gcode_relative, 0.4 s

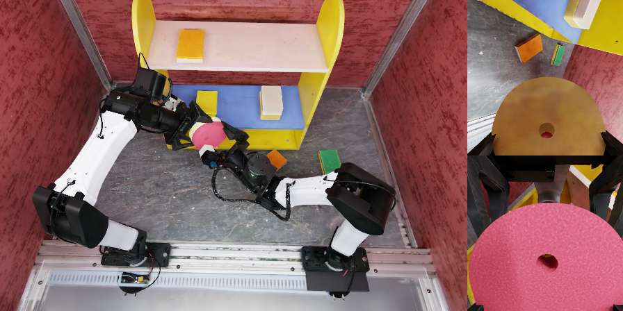R 285 70 261, 77 63 12, 32 -55 77, 81. L 274 107 293, 19 -74 -64, 32 -57 75, 81. Camera -191 22 923, 53 -1 -85, 2 -100 2

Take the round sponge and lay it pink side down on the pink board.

T1 G91 G1 X-2.2 Y-1.9 Z-0.2 A0.0 B0.0 C0.0 S91.4
T2 G91 G1 X-0.1 Y0.0 Z0.4 A0.3 B-1.0 C-0.9 S78.2
